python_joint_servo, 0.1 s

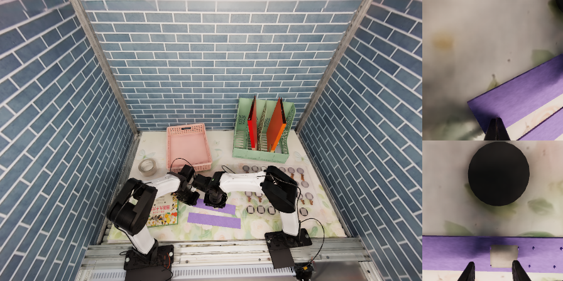R joints 59 113 76 -50 1 76, 188 5 26, 2 2 -100, -29 -96 -2, 35. L joints -32 97 49 -35 21 2, 211 105 15, -10 -35 -93, -55 -76 34, 0. Camera -139 68 891, 66 -8 -75, -11 -99 1
right.servo_j([1.032, 1.974, 1.327, -0.880, 0.011, 1.319])
right.gripper.move(0.035)
left.servo_j([-0.554, 1.699, 0.850, -0.615, 0.361, 0.034])
left.gripper.move(0.000)

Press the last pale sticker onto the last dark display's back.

right.servo_j([1.026, 1.958, 1.306, -0.878, 0.008, 1.313])
right.gripper.move(0.036)
left.servo_j([-0.556, 1.714, 0.846, -0.615, 0.341, 0.034])
